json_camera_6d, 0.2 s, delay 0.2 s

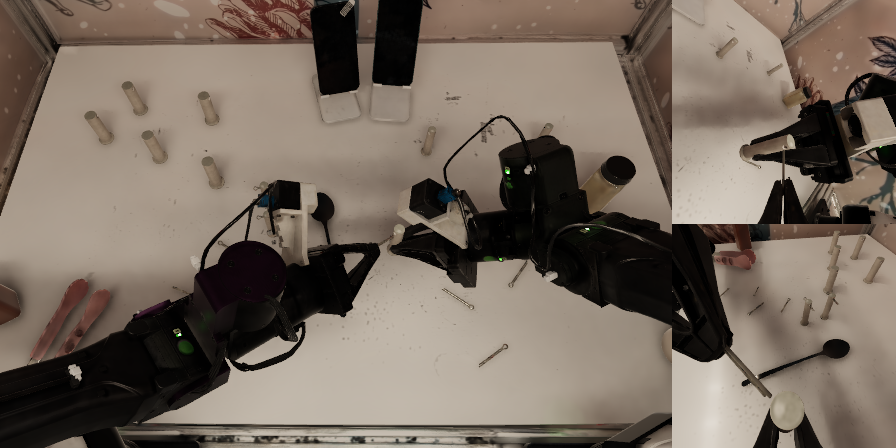R 84 26 619, -84 9 53, 17 -88 43, 13. L 38 34 563, 77 -37 52, 52 -12 -85, 2. Camera 700, -1 -44 -90
{"right": {"position": [0.084, 0.026, 0.619], "rotation": [-0.508, -0.459, -0.729, 0.174, -0.884, 0.435], "gripper": 0.013}, "left": {"position": [0.038, 0.034, 0.563], "rotation": [-0.374, -0.922, -0.101, 0.520, -0.118, -0.846], "gripper": 0.002}}

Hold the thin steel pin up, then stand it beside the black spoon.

{"right": {"position": [0.084, 0.026, 0.619], "rotation": [-0.510, -0.459, -0.728, 0.175, -0.883, 0.435], "gripper": 0.000}, "left": {"position": [0.039, 0.030, 0.562], "rotation": [-0.383, -0.918, -0.104, 0.522, -0.122, -0.844], "gripper": 0.000}}
